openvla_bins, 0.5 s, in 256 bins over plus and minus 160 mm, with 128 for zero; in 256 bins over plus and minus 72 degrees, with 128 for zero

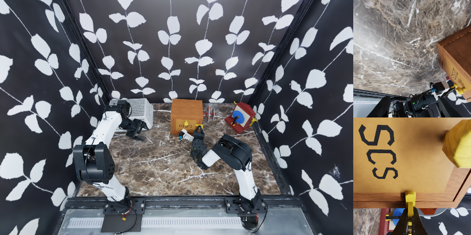R 143 64 894, 22 -76 61, 0 -62 -78, 7. L -179 95 803, 50 46 73, 38 -88 29, 60. Camera 856, 1 -64 -77

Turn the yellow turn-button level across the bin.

128 128 128 129 128 128 80 128 128 128 128 128 128 161
